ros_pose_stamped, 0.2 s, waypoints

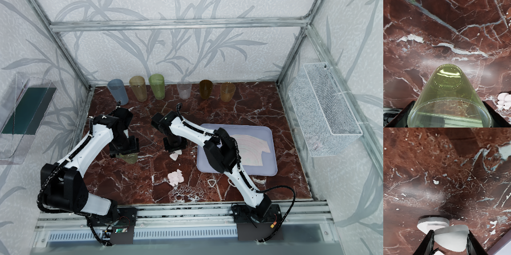R 292 33 38, -5 -5 -100, 23 -97 4, 37. L 242 241 122, -1 0 -100, 22 -98 0, 72. Camera -132 -36 963, 51 0 -86, -2 -100 -1
right_pose: {position: {x: 0.2923, y: 0.0331, z: 0.0378}, orientation: {x: 0.993, y: 0.116, z: -0.026, w: 0.023}}
right_gripper: {position: 0.0368}
left_pose: {position: {x: 0.2425, y: 0.2413, z: 0.1216}, orientation: {x: 0.994, y: 0.108, z: -0.006, w: 0.000}}
left_gripper: {position: 0.0724}

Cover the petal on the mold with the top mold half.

right_pose: {position: {x: 0.2776, y: 0.0488, z: 0.0483}, orientation: {x: 0.997, y: 0.077, z: -0.007, w: 0.006}}
right_gripper: {position: 0.0245}
left_pose: {position: {x: 0.2425, y: 0.2413, z: 0.1213}, orientation: {x: 0.994, y: 0.108, z: -0.006, w: -0.001}}
left_gripper: {position: 0.0519}
